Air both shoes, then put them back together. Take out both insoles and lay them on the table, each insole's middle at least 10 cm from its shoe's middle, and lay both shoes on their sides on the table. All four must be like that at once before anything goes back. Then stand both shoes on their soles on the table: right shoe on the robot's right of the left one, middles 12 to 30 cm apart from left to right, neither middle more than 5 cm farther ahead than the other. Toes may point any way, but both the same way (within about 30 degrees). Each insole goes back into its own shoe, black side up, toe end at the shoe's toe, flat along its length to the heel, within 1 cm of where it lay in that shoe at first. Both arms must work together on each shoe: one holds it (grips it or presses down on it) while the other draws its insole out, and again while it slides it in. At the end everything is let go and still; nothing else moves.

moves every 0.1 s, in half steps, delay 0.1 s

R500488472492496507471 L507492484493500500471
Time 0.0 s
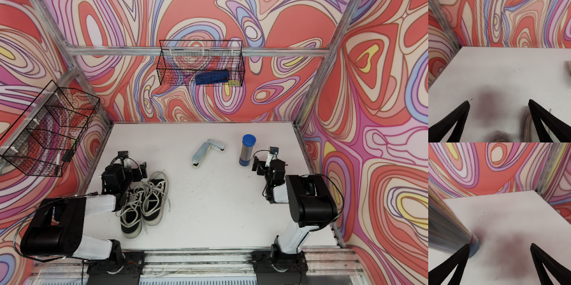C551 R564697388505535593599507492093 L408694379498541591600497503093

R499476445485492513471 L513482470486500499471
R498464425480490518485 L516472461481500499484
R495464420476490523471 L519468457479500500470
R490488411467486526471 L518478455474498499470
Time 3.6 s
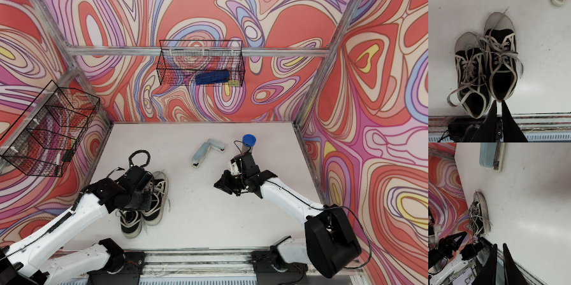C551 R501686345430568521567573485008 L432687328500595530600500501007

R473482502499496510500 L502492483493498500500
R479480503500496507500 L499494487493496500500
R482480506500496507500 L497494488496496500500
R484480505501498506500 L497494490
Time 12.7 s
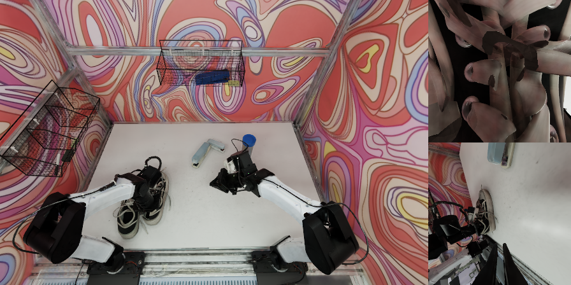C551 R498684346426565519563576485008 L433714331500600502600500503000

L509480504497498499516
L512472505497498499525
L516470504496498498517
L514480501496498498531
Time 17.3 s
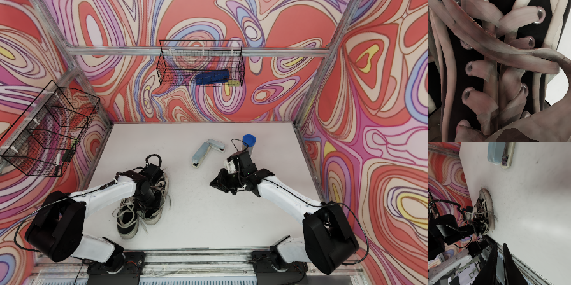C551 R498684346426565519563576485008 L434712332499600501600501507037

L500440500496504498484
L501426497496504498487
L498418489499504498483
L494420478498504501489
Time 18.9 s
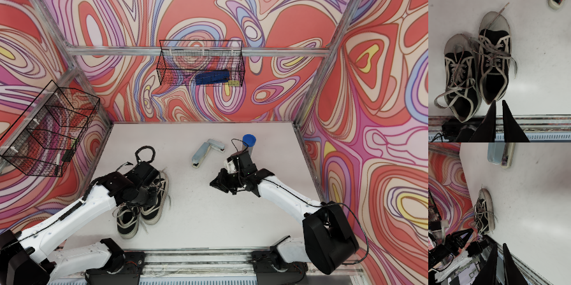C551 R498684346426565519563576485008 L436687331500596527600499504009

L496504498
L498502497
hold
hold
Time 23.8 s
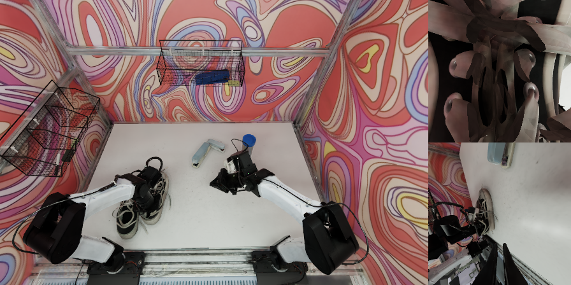C551 R498684346426565519563576485008 L433715331500600502600500500006

L500522484493498500494
L500522484493498500494
L500522484493498500494
L498522485493498500494
L498522485494498501494
L498522485494498501494
L500522484493498500494
L500522484493498500494
L500522484493498500494
L500522484493498500494
R501506509 L505506493493498500494
R500512516 L510488501493498500494
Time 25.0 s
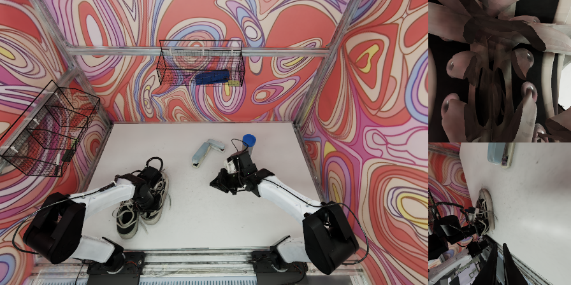C551 R498684346426565519563576485008 L433715331500600502600500499006

R500516523 L538488499494502501494
R499520531 L567488496496506500494
R498516533 L589488495496508498494
R497510534 L604490493497510490494
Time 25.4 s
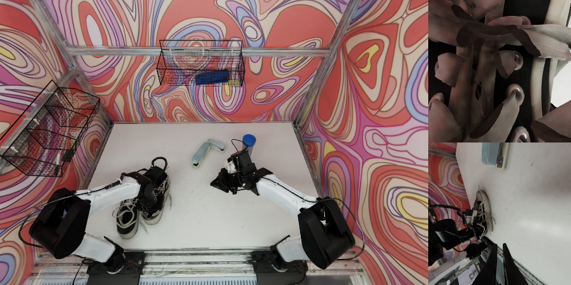C551 R499688348428567519565574483008 L438714331494600501600506496007

R492504535505496504500 L611490492496510489494
R490502536505496504500 L613490492496510486494
R490504536503496505500 L618490492495510484494
R493506536503496505500 L620490491495510484494
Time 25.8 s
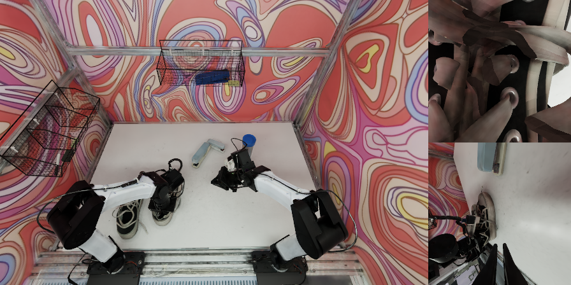C551 R499690352428567519565574484008 L450714330492600501599508489007

R494508534503496505500 L616488493495510484494
R494504529503496505500 L609490493497508483494
R492502526503496505500 L597490492496508481494
R493498520503496505500 L575490494496504481494
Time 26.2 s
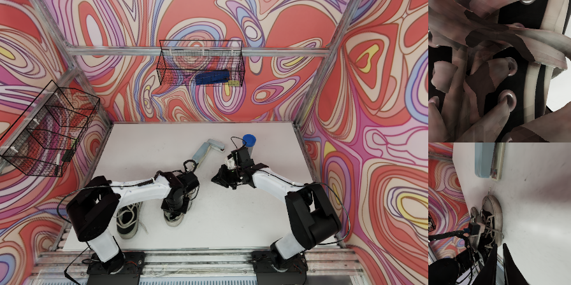C551 R499693355428567519565574483008 L462714329492600501598508484007

R492498518503496505500 L569488495495504484494
R494498517503496505500 L567488496495504484494
R494498517 L570488497497506483494
R494498517 L565488497497506483494
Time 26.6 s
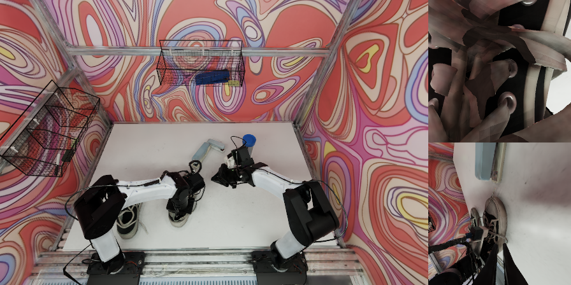C551 R499693357428567519565575484008 L466714329492600500598508483007

R493498516 L563490496497506483494
R493498516 L563490496498506485494
R493498516 L563490498498506485494
R493498516 L563490498498506485494
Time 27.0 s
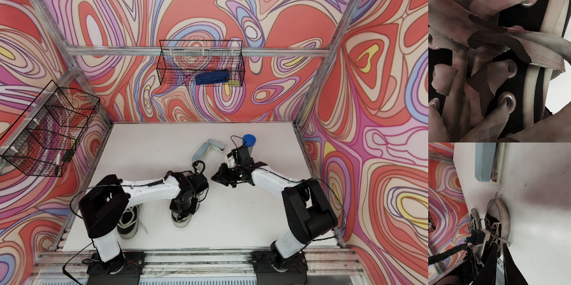C551 R499694358428567519565575485008 L469714328492600500598508482007

R494498513 L556490498497506483494
R493498511 L550490499497504483494
R494496510 L547490498497504483494
R494498510 L547490498497504483494
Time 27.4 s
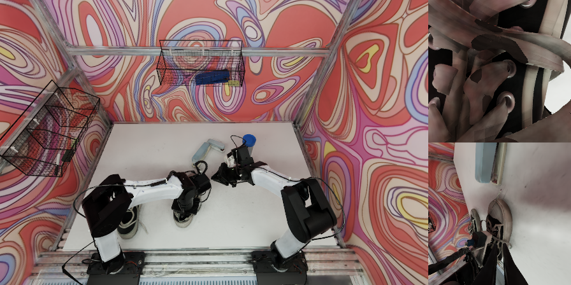C551 R499694358428566519565575485008 L470714328492600500598508482007

R494498510 L547490498497504483494
R495498507 L547490498497504483494
R496496505 L541492499498504485494
R497496502 L526494501500504488494
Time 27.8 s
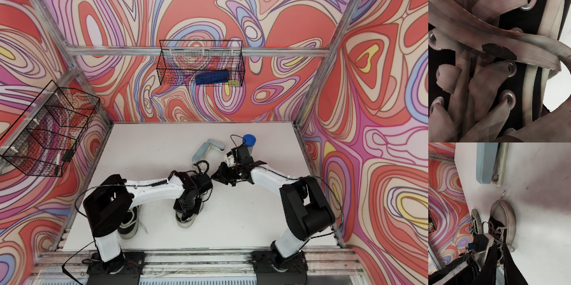C551 R498694359427565518564576486008 L475714328497600499598503481007

L513498502501502495494
L504498502
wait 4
R476514507
R452530516
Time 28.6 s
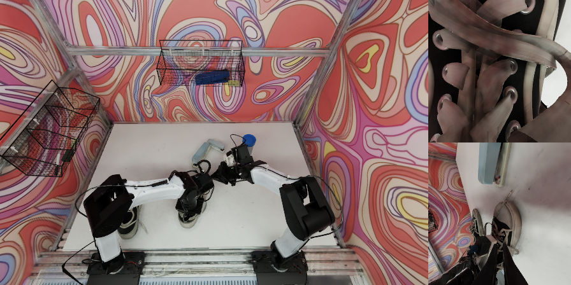C551 R498694360426565518563576486008 L476713328499600499598501480007

R431540524499500498500
R430548515 L498498501
R439548510 L497496502
R463554500503506501500 L497496502500498500494
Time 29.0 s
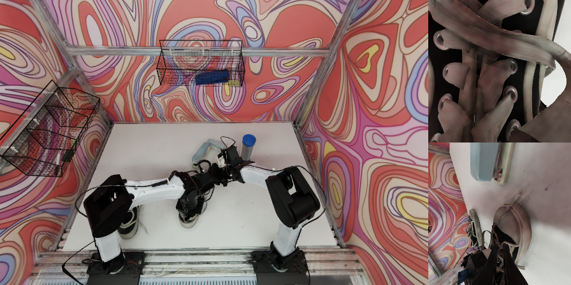C551 R487702361426566514564576487008 L476713328499600499598501480007

R484562496503508501500 L498496501
R505572488502508499500 L498496501
R515578482501508497500 L498494501
R518576476494506494500 L498480504497496502494
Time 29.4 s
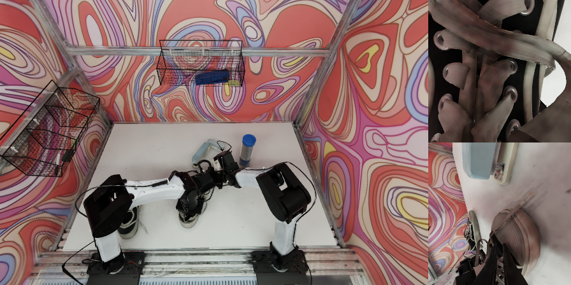C551 R484706362422560519559580493007 L476713328499600499598501480007

R522576471488506486500 L498464508492496502494
R525574467481506483500 L499452510486498504494
R528576465479508480500 L497450511480498505494
R529576462476508479500 L496454509472502507494
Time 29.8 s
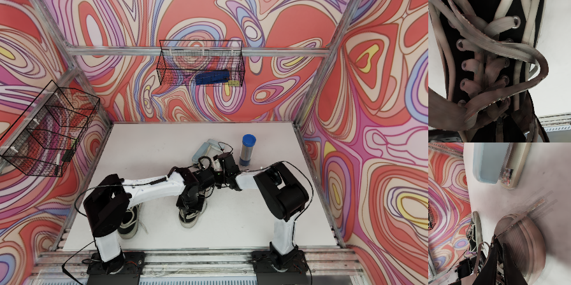C551 R483706363420556521556583497007 L477706329499600495598500482007

R529576462476508479500 L497462511467502507494
R531576461476508479500 L494464506468504509494
R530576460475506477500 L493462500472504507494
R528574461475506477500 L487458482478504506494
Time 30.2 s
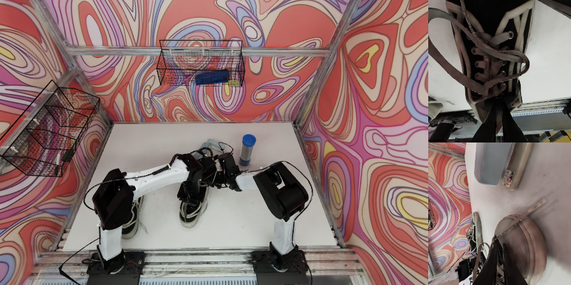C551 R483706364419555522556583497007 L478699332497598483598500483007

R528574461475506477500 L482454469484504505494
R529574458474506478500 L476446449486504504494
R529574458474506478500 L471432438489502502494
R529574458474506478500 L470422427494500501494
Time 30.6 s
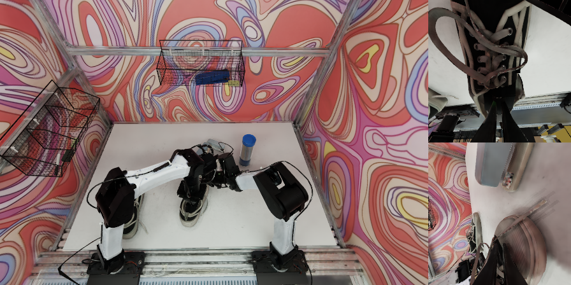C551 R483706364420555523556583497007 L478695330495598480598501481007

R529574458474504478500 L469420418
R529574458474504478500 L469428414497498502494
R529574458474504478500 L466440418496496505494
R529574458474504478500 L463450427500494507494
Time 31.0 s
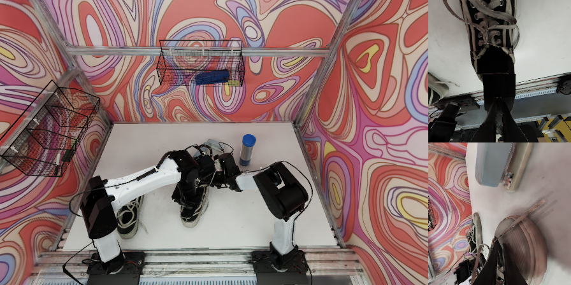C551 R483706364419554523556583498007 L477683319500599483598497478007

R530572460474504478500 L462458439501494509494
R530572460474506478500 L464464449502494511494
R530572460474504478500 L464480465500494512494
R530572460474504478500 L464486474499494514494
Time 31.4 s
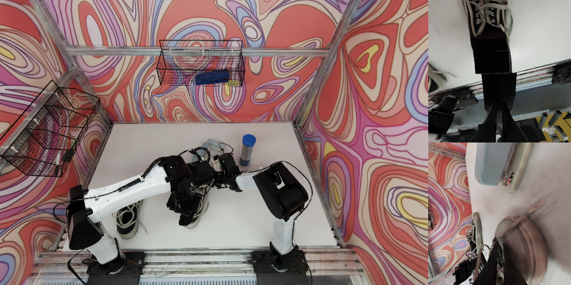C551 R483706364419554523555583498007 L477676312503599486597494478007

R530572460474504478500 L464486477501494513494
R530572460474504478500 L462486478501494513494
R530572460474504478500 L461482481503494512494
R530572460474506478500 L462484483503494512494
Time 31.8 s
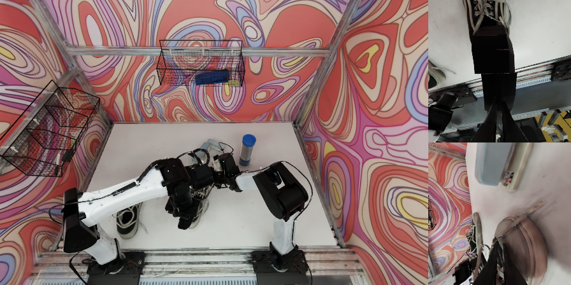C551 R483706364419554523555583498007 L477674309504599487598494479007

R530572460474504478500 L462486483504494514494
R530572460474504478500 L463486484504496514494
R530572460474504478500 L463488489502496515494
R530572460474504478500 L462492494502494515494
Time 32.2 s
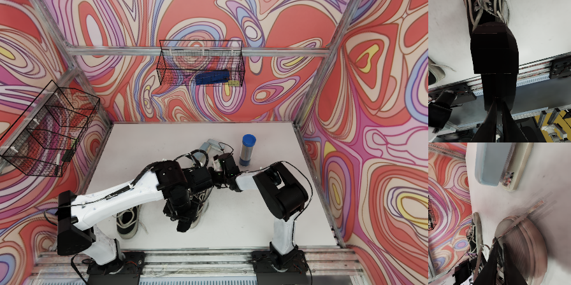C551 R483706364419554523555583498007 L476672306504599488597493479007

R530572460474504478500 L464496498502494515494
R530572460474504478500 L465496499502496515494
R530572460474504478500 L465498499502496515494
R530572460474504478500 L463498500502496515494
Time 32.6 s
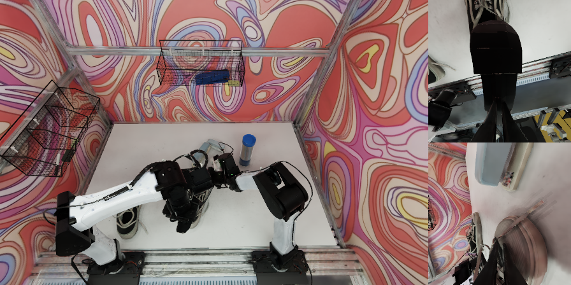C551 R483706364419554523555583498007 L476672306504599489598494479007

R530572460474504478500 L468498500501496513494
R530572460474504478500 L474498499502496511494
R530572460474504478500 L481500499501498509494
R530572460474504478500 L487502501500498507494
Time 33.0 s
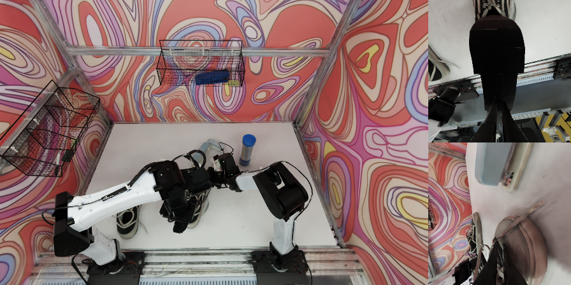C551 R483706364419554523555583498007 L473671306500599489598498480007

R530572460474504478500 L489502502
R530572460474504478500 L494502501
R530572460474506478500
R530572460474504478500
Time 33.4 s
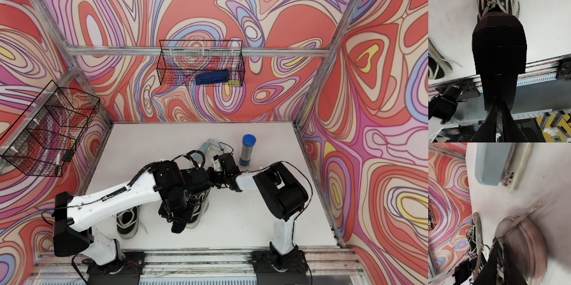C551 R483706364419554523555583498007 L472671306498599489598499480007

R530572460474504478500
R530572460474504478500
R530572460474504478500
R530572460474504478500
R530572460474504478500
R522544466474504478500 L487508526503498501494
R517518474474504478500 L472512551504496500494
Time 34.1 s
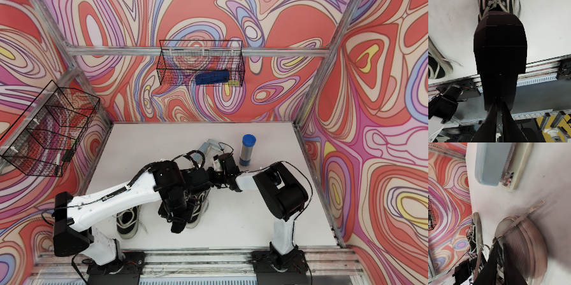C551 R483706364419555523556583497007 L472671306498599489598500481007

R510490481474504478500 L457518573507496500494
R511492480477504481500 L465516555507500500494
R526470473485504486500 L466514554508504498494
R539448471489502493500 L461512560509506499494
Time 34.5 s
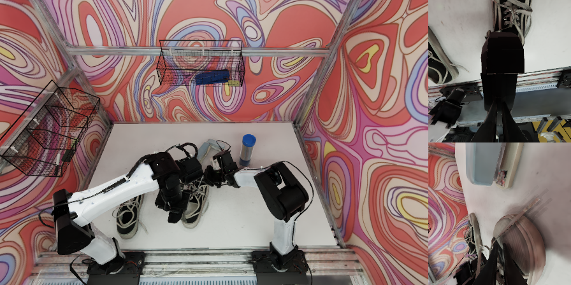C551 R483706363425563519562578489007 L467673315499600490599500485007

R549426472493502495500 L448516578509502499494
R534432483 L456516560509502504494
R533424477505498504500 L453526566511500507494
R529422462508496507500 L450534573510500510494
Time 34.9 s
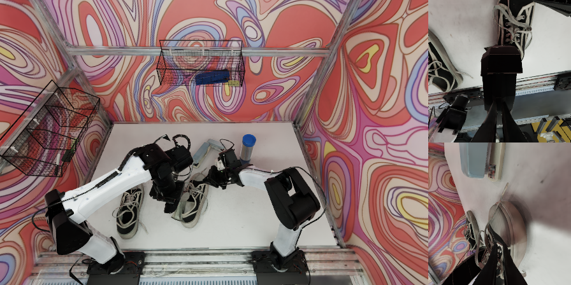C551 R490701358429568516566573482007 L462672323503600492599496487007

R533412449509496508500 L443538590512498509494
R520420467512496509500 L456534576512500509494
R503428473510496510500 L461536576512504509494
R491440473509494508500 L463536588516506507494
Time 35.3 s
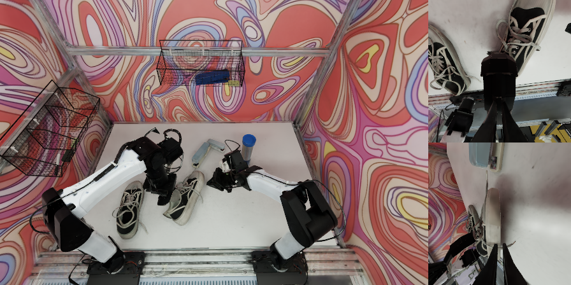C551 R494694352429569516566573483007 L454674331502600491600498491007

R484438463508494509500 L458540607519502505494
R482438473510496510500 L475534593520504502494
R461444484510494510500 L487528593521506497494
R441456490508494509500 L486522591519508493494
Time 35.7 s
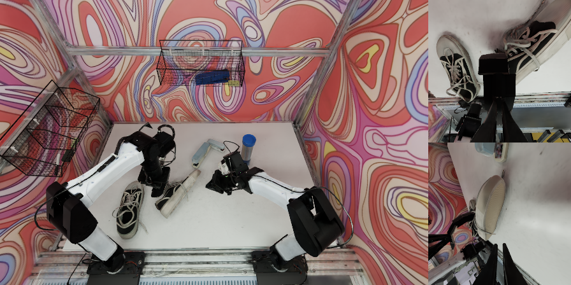C551 R492691346428569514567573485007 L446678341496600495600504494007

R422458492508492509500 L478524598517506493494
R437454506509496511500 L484518585515506494494
R430450515512498514500 L479520584515504498494
R419446516513498515500 L470522589516504500494
